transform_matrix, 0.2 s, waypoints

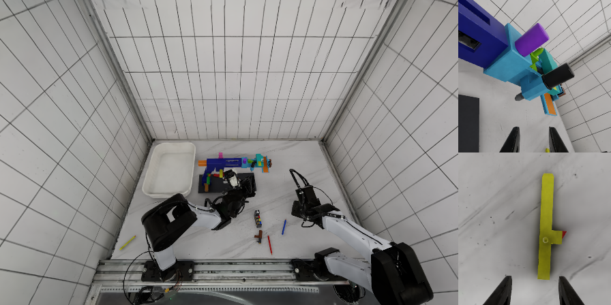R 241 -274 51, 46 -10 -88, -29 -96 -4, 41. L 333 -36 179, 87 -48 -10, -25 -61 75, 22. Camera -120 61 893, 65 0 -76, 0 -100 0
right matrix: 0.841 -0.290 0.457 0.241 -0.275 -0.956 -0.102 -0.274 0.467 -0.040 -0.883 0.051; gripper: 0.041
left matrix: 0.422 -0.254 0.870 0.333 0.630 -0.607 -0.483 -0.036 0.651 0.753 -0.096 0.179; gripper: 0.022

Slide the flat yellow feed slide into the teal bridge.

right matrix: 0.820 -0.330 0.467 0.242 -0.288 -0.944 -0.161 -0.284 0.494 -0.003 -0.869 0.052
left matrix: 0.423 -0.254 0.870 0.333 0.630 -0.608 -0.484 -0.036 0.651 0.753 -0.097 0.179; gripper: 0.021
